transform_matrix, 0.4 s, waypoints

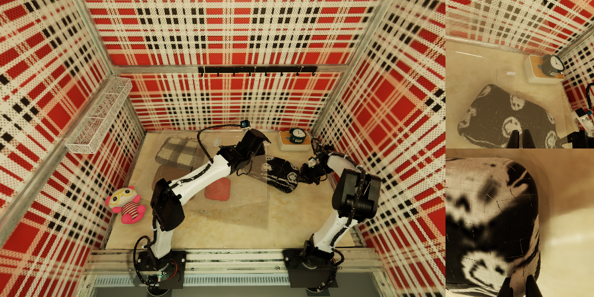R 347 -345 67, 15 37 -92, -44 -80 -40, 9. L 402 -97 292, 77 -40 -49, -16 -87 46, 4. Camera -119 54 892, 63 -1 -77, -1 -100 0
right matrix: 0.885 -0.439 0.155 0.347 -0.463 -0.804 0.373 -0.345 -0.039 -0.402 -0.915 0.067; gripper: 0.009
left matrix: 0.618 -0.160 0.770 0.402 0.278 -0.871 -0.404 -0.097 0.735 0.464 -0.494 0.292; gripper: 0.004

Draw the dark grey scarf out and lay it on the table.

right matrix: 0.662 -0.685 0.304 0.294 -0.750 -0.605 0.268 -0.380 0.001 -0.405 -0.914 0.078; gripper: 0.000
left matrix: 0.623 -0.164 0.765 0.403 0.266 -0.875 -0.405 -0.097 0.735 0.456 -0.501 0.289; gripper: 0.000
